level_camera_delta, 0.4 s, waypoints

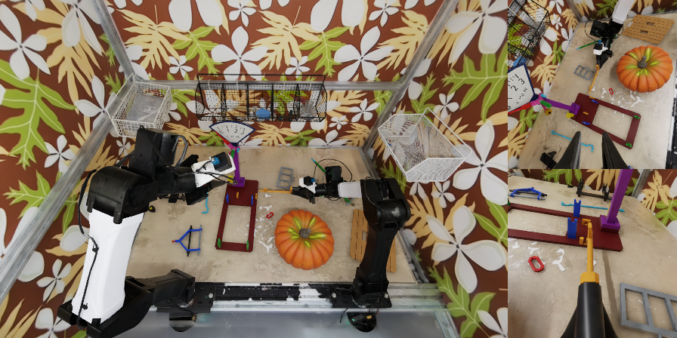R 183 811 519, -93 34 14, 9 -17 98, 12. L -89 442 321, 62 63 47, 31 36 -88, 20. Camera 881, 0 78 63, 100 0 0

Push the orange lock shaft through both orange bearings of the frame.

R506530492483502505488 L500500500500499501501
